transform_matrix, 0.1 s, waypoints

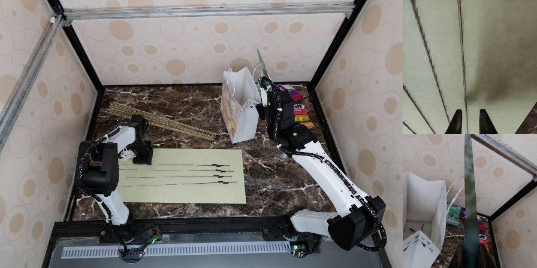R 383 -219 354, 95 -15 -28, 0 -89 46, 17. L 294 251 29, -1 -16 -99, 100 -4 0, 18. Camera -172 27 985, 53 -1 -85, -1 -100 0
right matrix: 0.320 0.002 0.947 0.383 0.439 -0.886 -0.146 -0.219 0.839 0.463 -0.284 0.354; gripper: 0.017
left matrix: 0.041 0.999 -0.010 0.294 0.987 -0.043 -0.158 0.251 -0.158 -0.004 -0.987 0.029; gripper: 0.018

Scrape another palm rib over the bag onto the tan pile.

right matrix: 0.320 -0.004 0.947 0.383 0.434 -0.888 -0.150 -0.220 0.842 0.459 -0.283 0.354; gripper: 0.000
left matrix: 0.028 0.999 -0.025 0.289 0.989 -0.031 -0.144 0.251 -0.145 -0.021 -0.989 0.027; gripper: 0.019
